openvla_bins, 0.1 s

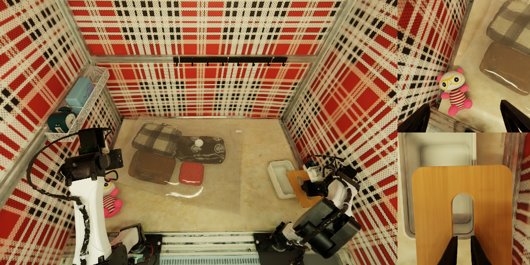R 509 262 833, -5 28 96, 99 -7 8, 15. L -360 107 665, -38 11 92, 91 -12 39, 83. Camera 912, 1 -63 -78

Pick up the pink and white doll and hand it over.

128 128 129 128 128 128 66 130 135 136 121 124 123 233
